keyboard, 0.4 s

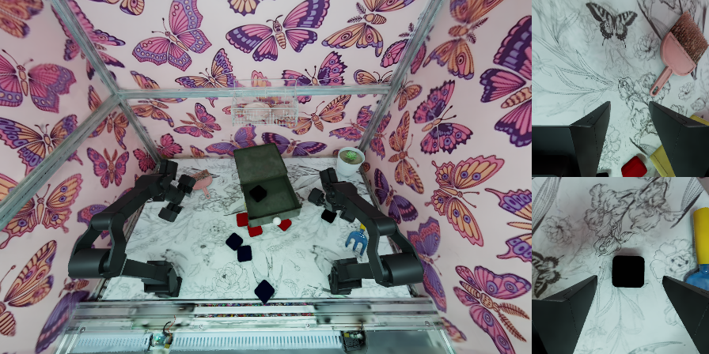R 267 712 409, 24 92 30, 82 -2 -57, 74. L -353 692 435, 1 95 32, 37 -30 88, 45. Camera 799, -1 77 63, 100 1 0

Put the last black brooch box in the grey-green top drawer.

R> d1 f1 x1
